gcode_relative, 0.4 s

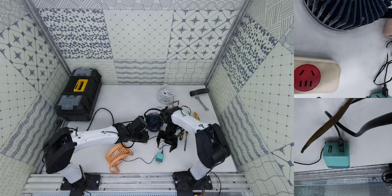R 159 -155 95, -45 22 -86, -34 -94 -6, 65. L 226 -39 88, 27 -43 -86, -24 -90 37, 42. Camera -100 -50 884, 62 0 -78, 0 -100 0

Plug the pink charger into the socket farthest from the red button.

T1 G91 G1 X38.6 Y-31.3 Z3.5 A3.6 B-8.5 C3.1 S57.0
T2 G91 G1 X-15.8 Y-29.6 Z1.0 A-4.6 B-7.2 C7.7 S51.1
